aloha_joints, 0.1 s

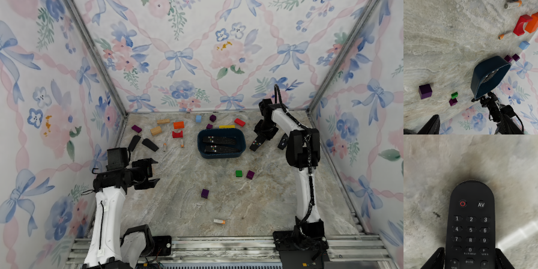R joints 5 140 122 -62 5 46, 510 -273 21, 16 -8 -98, -67 -74 -4, 44. L joints 11 55 49 -54 32 -87, 242 259 181, 51 -44 -74, 84 9 53, 62. Camera -118 68 882, 61 0 -80, -3 -100 -2
[0.186, 0.961, 0.863, -0.948, 0.555, -1.515, 0.65, 0.094, 2.449, 2.124, -1.085, 0.095, 0.806, 0.46]

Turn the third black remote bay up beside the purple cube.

[0.087, 0.958, 0.863, -0.870, 0.578, -1.576, 0.65, 0.092, 2.439, 2.168, -1.147, 0.088, 0.806, 0.00]
